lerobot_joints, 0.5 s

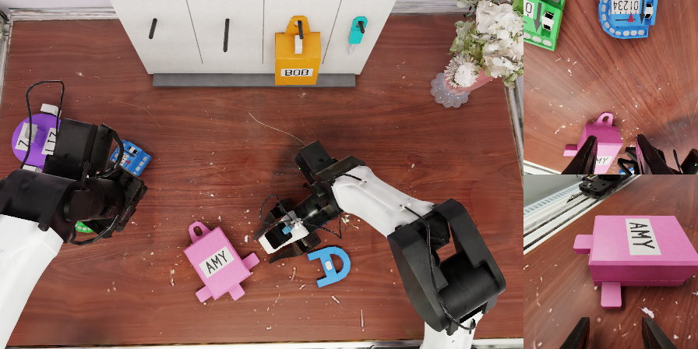R joints 30 122 69 -46 -62 -100, 221 -16 30, -48 74 -46, 84 54 0, 45. L joints -14 87 72 -62 7 -70, 298 210 141, 18 -18 -97, 80 -55 25, 35. Camera 159 2 859, 24 -1 -97, -2 -100 1
{"right_j1.pos": 30.3, "right_j2.pos": 122.0, "right_j3.pos": 69.2, "right_j4.pos": -45.9, "right_j5.pos": -61.6, "right_j6.pos": -100.4, "right_grip.pos": 47, "left_j1.pos": -13.6, "left_j2.pos": 87.0, "left_j3.pos": 72.2, "left_j4.pos": -61.9, "left_j5.pos": 7.4, "left_j6.pos": -69.9, "left_grip.pos": 37}

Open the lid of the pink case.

{"right_j1.pos": 30.4, "right_j2.pos": 121.8, "right_j3.pos": 69.3, "right_j4.pos": -47.5, "right_j5.pos": -61.9, "right_j6.pos": -101.2, "right_grip.pos": 47, "left_j1.pos": -13.6, "left_j2.pos": 87.0, "left_j3.pos": 72.2, "left_j4.pos": -61.9, "left_j5.pos": 7.4, "left_j6.pos": -69.9, "left_grip.pos": 38}
